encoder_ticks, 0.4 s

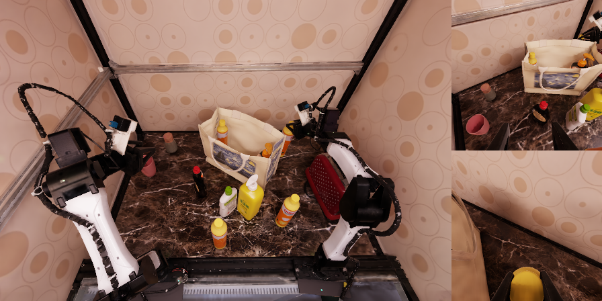R joints 3 103 90 -16 -28 -16, 532 -246 268, 79 45 -43, 50 -87 1, 30. L joints 29 68 103 -77 53 35, 255 295 435, 78 -47 -41, -51 -86 0, 47. Camera -129 60 881, 64 -1 -77, -1 -100 0
2077,3223,3077,1867,1726,1867,30,2374,2816,3220,1171,2648,2448,47

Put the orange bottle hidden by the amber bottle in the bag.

2094,3110,3208,1698,1812,1900,0,2374,2816,3220,1171,2648,2448,47
